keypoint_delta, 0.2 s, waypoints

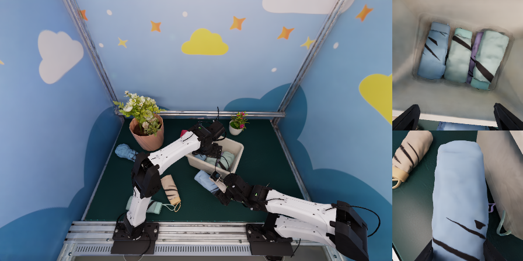R 114 785 306, -50 75 43, 64 -1 77, 45. L 71 700 461, 16 94 29, 97 -9 -24, 92. Camera 882, 1 75 66, 100 -1 0

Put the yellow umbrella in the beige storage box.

R500500500529499535471501465 L458481479493502523478498492
